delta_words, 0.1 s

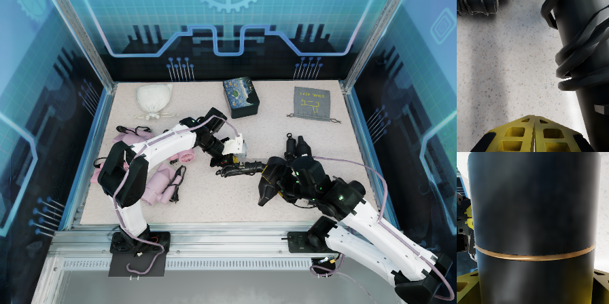R 133 765 332, -57 67 47, 59 74 -32, 65. L 21 819 419, 64 75 -18, -13 -12 -98, 0. Camera 943, 0 87 50, 100 0 0

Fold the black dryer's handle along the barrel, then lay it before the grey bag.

R right 2 up 2 away 3 tipaway 1 cw 2 close 40 L right 1 up 20 near 41 tipaway 1 cw 1 tipright 1
